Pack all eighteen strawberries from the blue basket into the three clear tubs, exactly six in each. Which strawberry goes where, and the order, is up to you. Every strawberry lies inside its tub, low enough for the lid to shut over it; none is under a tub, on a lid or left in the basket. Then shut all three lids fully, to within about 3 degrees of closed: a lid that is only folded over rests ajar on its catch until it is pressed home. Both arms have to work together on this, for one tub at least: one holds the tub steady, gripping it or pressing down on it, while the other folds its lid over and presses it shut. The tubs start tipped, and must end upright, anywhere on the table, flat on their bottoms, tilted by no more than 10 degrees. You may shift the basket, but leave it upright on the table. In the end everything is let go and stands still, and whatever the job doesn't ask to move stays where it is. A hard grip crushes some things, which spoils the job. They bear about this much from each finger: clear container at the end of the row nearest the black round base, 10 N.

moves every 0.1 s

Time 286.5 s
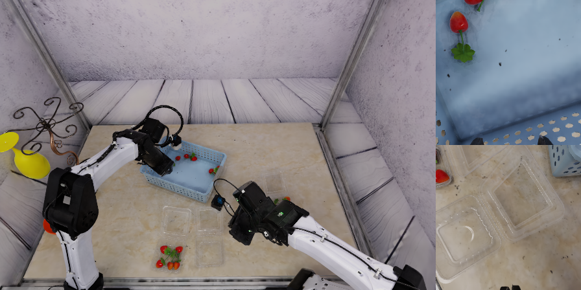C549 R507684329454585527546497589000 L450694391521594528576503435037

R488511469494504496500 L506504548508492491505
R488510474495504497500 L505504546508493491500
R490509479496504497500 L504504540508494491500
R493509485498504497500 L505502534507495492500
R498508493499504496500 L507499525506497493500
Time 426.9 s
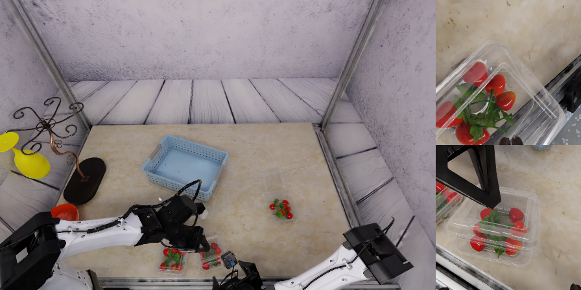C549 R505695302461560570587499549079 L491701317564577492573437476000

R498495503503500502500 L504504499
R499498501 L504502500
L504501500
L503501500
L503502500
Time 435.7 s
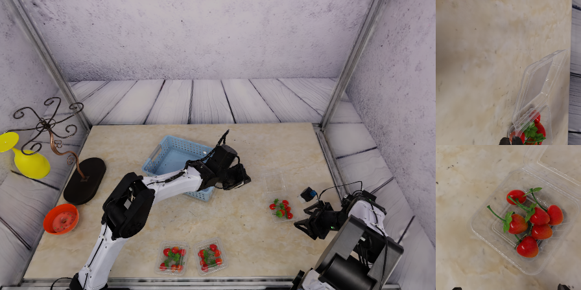C549 R568700344444572542567508574062 L529699380572564527567426495000

R493495508514496510500 L505516509
R493495507512497510500 L504517508
R495496506510498510500 L505518509
R496495506509499509500 L503521507
R497493507509499509500 L502522506
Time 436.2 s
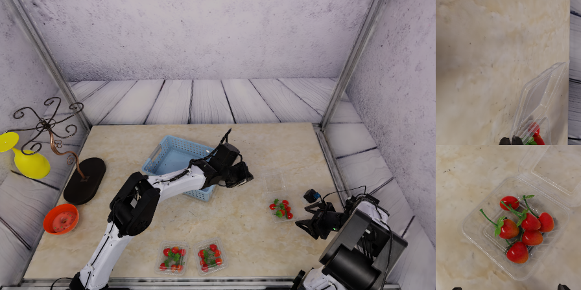C549 R570700345441567546564503577062 L531700384573563528567426495000

R497493507509500508500 L502521505
R498493508509500508500 L502520505
R497492507508500508500 L501520503
R496493506507500508500 L499519501498501502500
R495492505506500508500 L498518499498501503500
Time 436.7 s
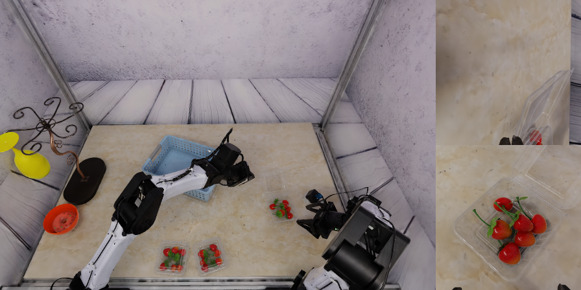C549 R571701346441564549564501577062 L533702386573562529566425495000

R494492504506500508500 L498517498498501502500
R493492504505500508500 L498516498498501502500
R493493503505501508500 L498516498498501502500
R494493502504501507500 L499515498
R494494501503501506500 L499512498
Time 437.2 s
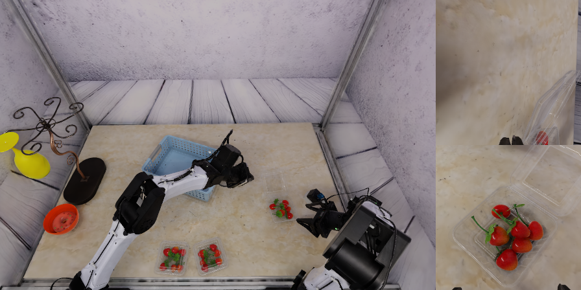C549 R571699348439560551564499577062 L532705385572564528567426496000

R495497500501500505500 L499506499
R495499499500500504500
R496500498
R498500498
R498501498
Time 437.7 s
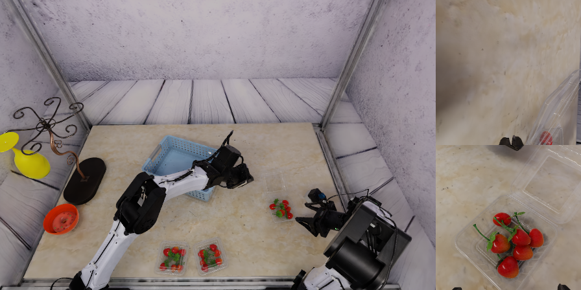C549 R570698348437557552564501577062 L532706385572564527567426495000

R499501498
R499501498
hold
hold
hold
hold
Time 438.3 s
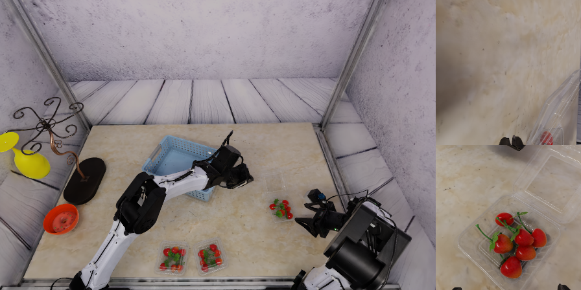C549 R569699348436557552564502577062 L532706385572564527568426496000

hold
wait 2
R490501509499499499500 L504501503
R480502518499498498500 L507504506
R475510524 L511506509501499500500
R479516527 L513508511
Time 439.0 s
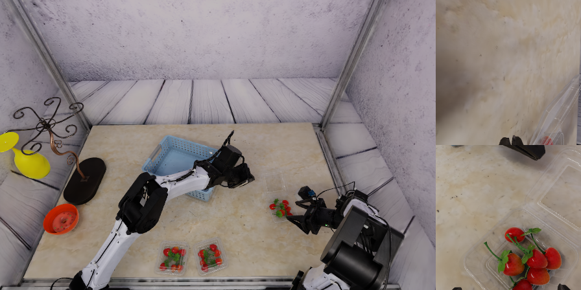C549 R561700350434558548560503580062 L534707387572563528567426495000

R493524522501504498500 L513510510
R503527518502504498500 L513509509499498501500
R509528514503504498500 L512509506
R508527511503502497500 L512510504
R507517509504501497500 L511510502
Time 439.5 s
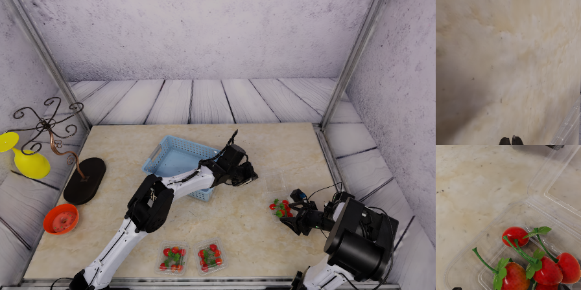C549 R559709353434557549562505578062 L538710391573562528566425494000

R507508509504501497500 L511511501498498502500
R507508507502501495500 L509511501498498502500
R506508505501501496500 L509510500498498502500
R506508504500501496500 L510509499
R506508503500501496500 L510509499
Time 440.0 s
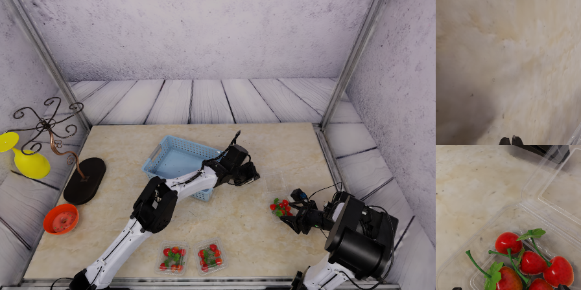C549 R559710355434555551562503578062 L541712393572563528567426495000

R505507502499501496500 L508507498
R504507501499500496500 L505506497
R503506500498500497500 L503499498
R503506499498500497500 L503491499
R503506499498500497500 L505480499496497500500
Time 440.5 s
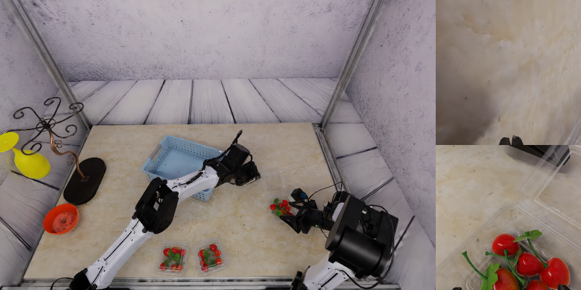C549 R560710355434555551563502578062 L542711393572563528567426495000

R503506499498500497500 L505472497493496500500
R503506499498500497500 L506468492490496499500
R503506499498500497500 L505471485488496500500
R503506499498500497500 L504480476487496501500
R503506499498500497500 L505486469486496502500
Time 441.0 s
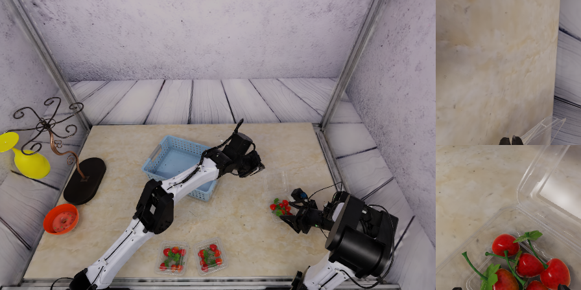C549 R560710355434554552563502578062 L543698393573562528564423503000

R503506499498500497500 L507485462486497502500
R503506499498500497500 L509476456487497501500
R503506498498500497500 L513473449488498500500
R503506498498500496500 L513469450490497498500
R503506498498500496500 L511469456491495497500
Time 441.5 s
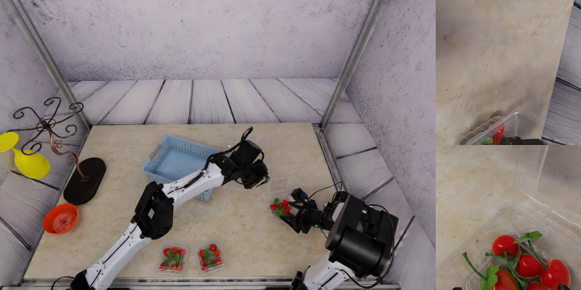C549 R560710355434554552563502578062 L547697377571568519566427516000

R503506498498500496500 L509472462491494496500
R503506498498500496500 L508474475494494496500
R503506498498500497500 L505478485497494496500
R503491500498500497500 L503479494499495496500
R503476501498500497500 L501480497500496497500
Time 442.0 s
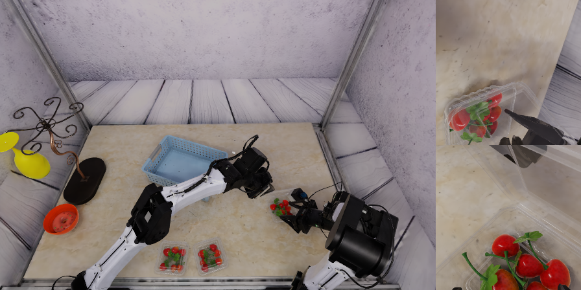C549 R560710355435556551563502578062 L549696369570569516565428524000

R503464503498500496500 L503476499501497497500
R500456502 L503476499502497497500
R495452500502499504500 L503475499502498497500
R496460492501499507500 L503476499502498497500
R499468486501499508500 L502476499502498497500
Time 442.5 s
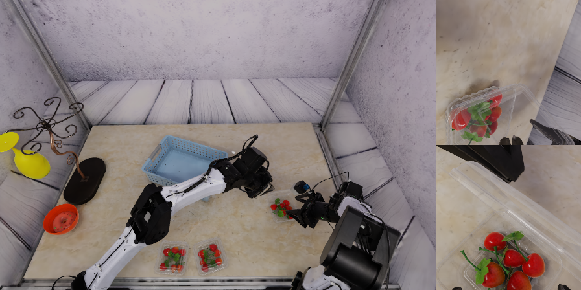C549 R564701355441563550564499577062 L548695369571569517564428525000

R509474480502498508500 L502479499502499497500
R515476477504498507500 L502485499
R517477478505497507500 L503498488498499499500
R513479478505496507500 L504510479495498500500
R503480486505496507500 L505520471492496501500
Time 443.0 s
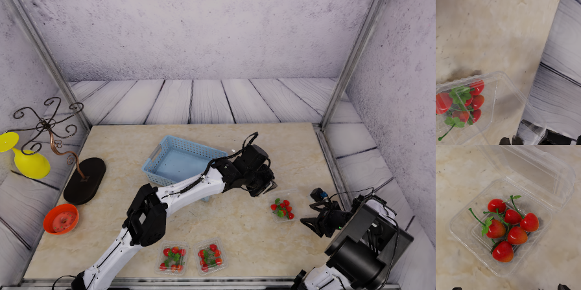C549 R575699346441564549565501576062 L550688366572566518561426527000

R495480493506496507500 L506524470491495500500
R490480499506497507500 L504522480493495499500
R491480503505499507500 L501522488495495499500
R492480505505500507500 L501519492497496499500
R493480506505501507500 L500517495498496499500
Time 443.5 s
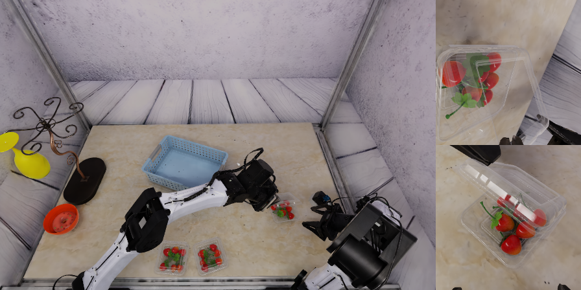C549 R574699344439563547562501579062 L551694357572568517560428535000

R494482506505502506500 L501516494498497499500
R494485505505502506500 L500515494
R495488505504501504500 L500515494
R497491504503501503500 L499516495
R499494503503501501500 L499516495
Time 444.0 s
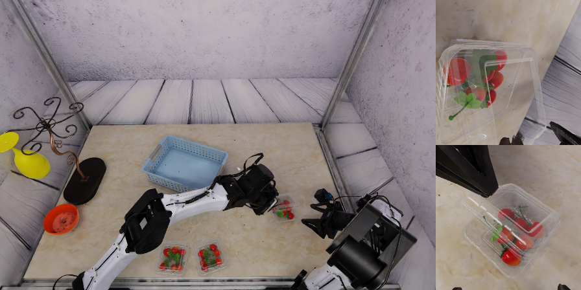C549 R573695345436558550563502578062 L552697355572567517558428537000

R499497502 L499517494
L498516495
L498513496
R500503499 L497511498
R500503499 L497510499
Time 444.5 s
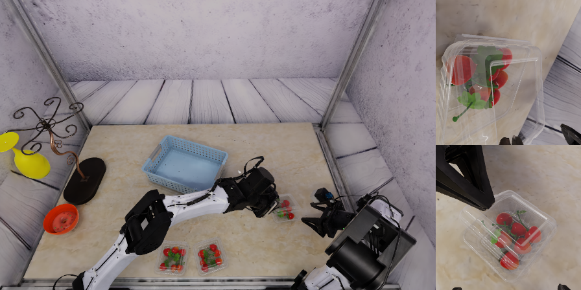C549 R573694346436557551563501578062 L553698354573567518558427537000

R500503499 L496511499
R500503499 L496511499
R500503499 L497511499
R500503499 L499507500
R500502499 L500504500
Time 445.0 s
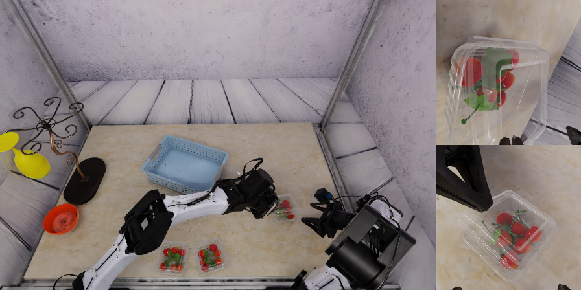C549 R573694345436557551563501578062 L552700354572567517558428537000

L499504500
L499504500
L499504500
L500502499
L500502499
hold
L500502500
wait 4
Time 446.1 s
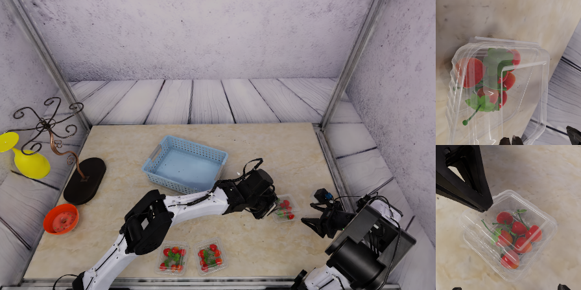C549 R573694345436557551563501578062 L552700354572567517558428537000

R492501509499500500478 L501504496500501501500
R483502518499501500478 L501506493500502501500
R479508524500502500464 L502510491500503501500
R482512527501505500475 L502513490500503501500
R493520523502506500485 L501516491
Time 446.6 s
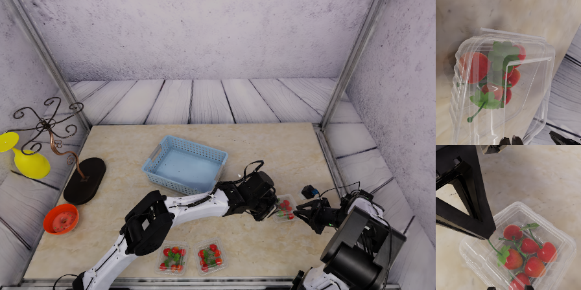C549 R564699350435559548562504578016 L552702352572568516559428537000

R500524519503505500500 L501518493
R506523515504504499500 L501519495
R505522512504502499500 L502518496
R504514509504501499500 L501517496
R503507508504500499500 L501516497
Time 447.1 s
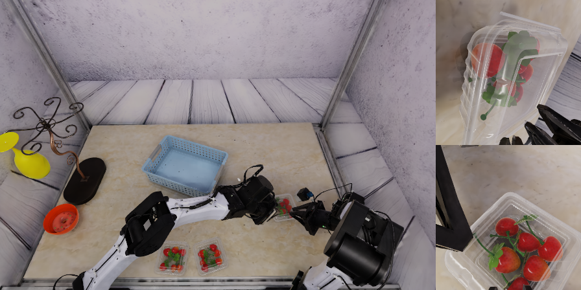C549 R564706352437558551565504576015 L552704350572567516559428536000

R503504506503500499500 L501514498
R502504505 L501513498
R502504503 L500514499
R502504503 L500514498
R501504502 L499514498
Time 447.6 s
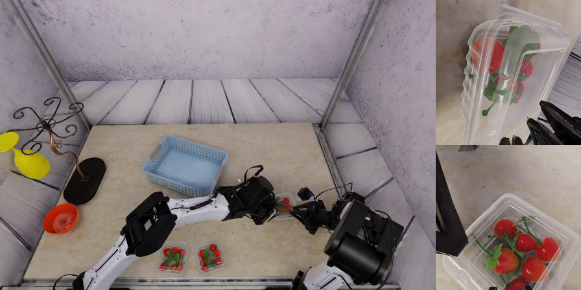C549 R565706353437557553565502576015 L553705350573567516559427535000

R501504502 L499513498
R501498501 L499493499
R501492500 L497477499
R501490500 L497473498
R506474496499500498505 L487460496500501501524
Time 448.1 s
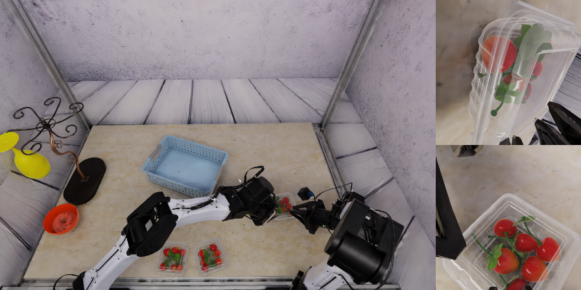C549 R565706353437557552565502576015 L552706350571568515560429536003

R510457492500500499505 L478446495500501499524
R518450486501500499526 L468436493501500498540
R522452478501500500523 L464434491501500498528
R515465475499498502530 L472444496501500497525
R506474477498497503519 L481459501501500497511
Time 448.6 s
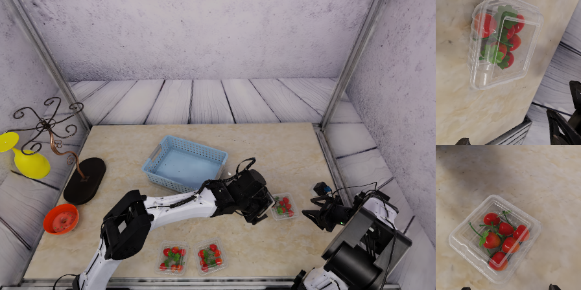C549 R575693350441559555568499574055 L544690346572568516560428535056

R499480482499496504510 L487475502500500499505
R498484486499497504500 L488485500
R500485489500498503500 L489483500
R502485491 L491479500
R502484493 L491476501
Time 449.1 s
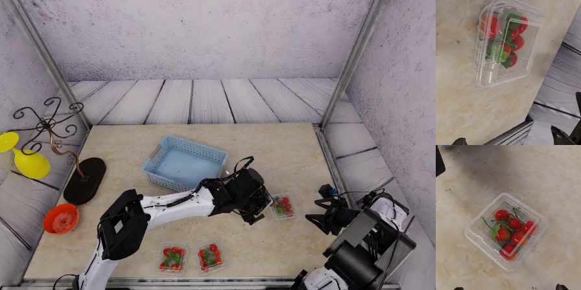C549 R576690346439559553565500576059 L542691346570570515562430536059

R503484493 L491474501501500497500
R502486494 L492473502501500497500
R500488496 L493472502501500496500
R498490497 L494472503501500496500
R498490498 L494473503501500496500
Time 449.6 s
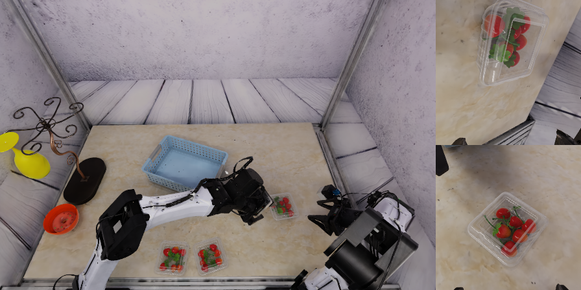C549 R577688345438559552565500576059 L541691346570570515562430536059

R499491498 L494473503501500496500
R499491499 L494473503501500496500
R499492499 L496475502501500497500
R498494499 L498484501
R499496500 L500496499
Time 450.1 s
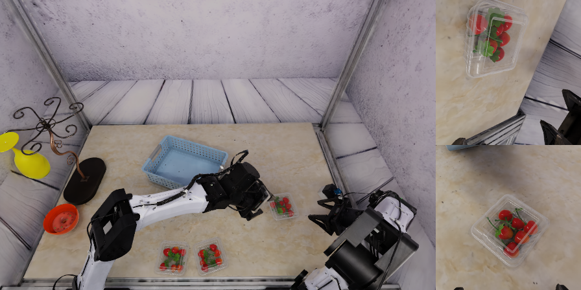C549 R576687344437558552565502576059 L539683346572567516560428535059

R499497500 L501502500
R500497501 L502502500
R500498501 L502501501
R500498502 L503500501
R500498502 L503500501
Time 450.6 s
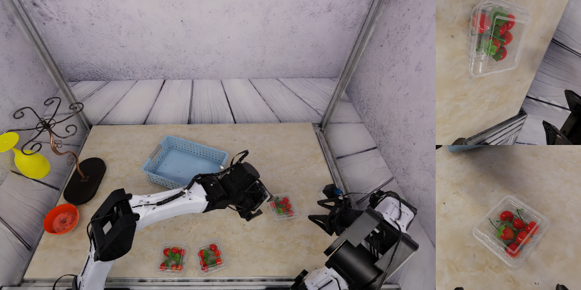C549 R576686344437558552565502576059 L539683346572568515560428535059

R500498501 L502501501
L501503501
L501505500
L501505500
L501505500
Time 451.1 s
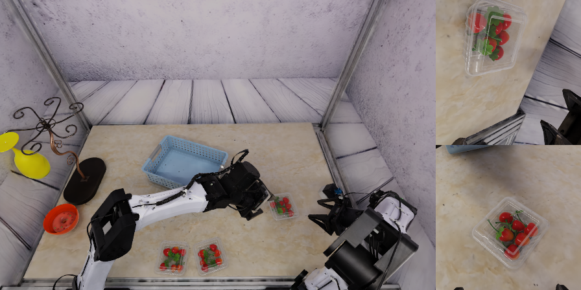C549 R576686344437557552565502576059 L539683346572567515560428535059

L501504500
L501504500
L501502500
hold
hold
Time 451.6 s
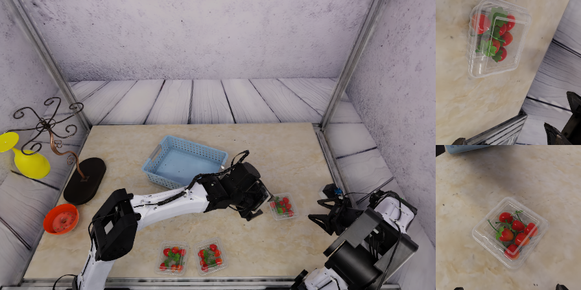C549 R576686344437557552565501576060 L539684346572568515560428535059

hold
hold
hold
hold
hold
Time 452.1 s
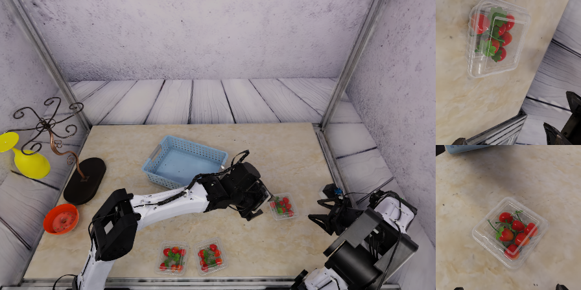C549 R576686344437557552565501576060 L539684346572568515560428535059

hold
hold
hold
hold
hold
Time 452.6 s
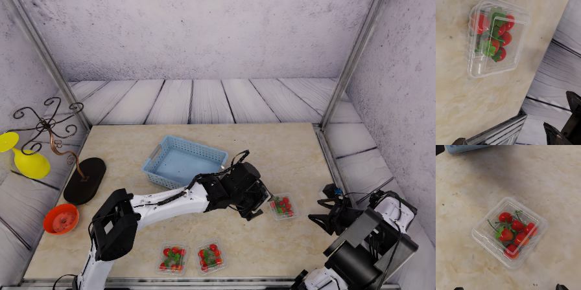C549 R576686344437557552565501576060 L539684346572568515560428535059

done
